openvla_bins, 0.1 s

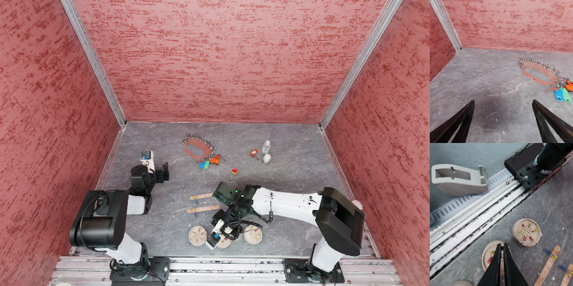R 6 343 750, -47 81 34, -75 -58 32, 4. L -261 97 928, 2 -48 88, 100 -3 -5, 92. Camera 882, 1 -63 -77

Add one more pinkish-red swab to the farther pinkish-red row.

131 124 127 130 140 136 0 128 128 128 128 128 128 255
